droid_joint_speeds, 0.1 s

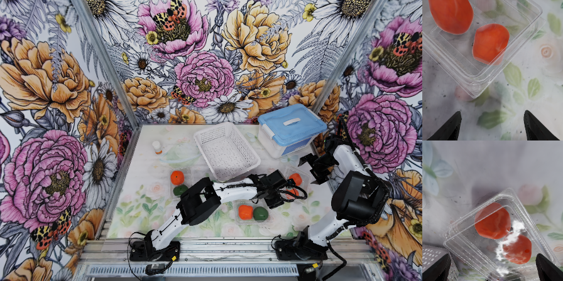R joints -22 99 78 -67 -12 42, 308 -394 117, 11 17 -98, -89 -41 -18, 92. L joints -66 131 102 -25 6 7, 215 -235 65, 14 -58 -80, -97 -25 0, 70. Camera -120 74 891, 64 0 -77, 0 -100 0

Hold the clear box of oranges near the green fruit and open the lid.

[0.59, -0.09, 0.04, -0.10, 0.59, 0.16, 0.02, -0.07, -0.43, -0.48, 0.07, -0.05, 0.04, 0.25]
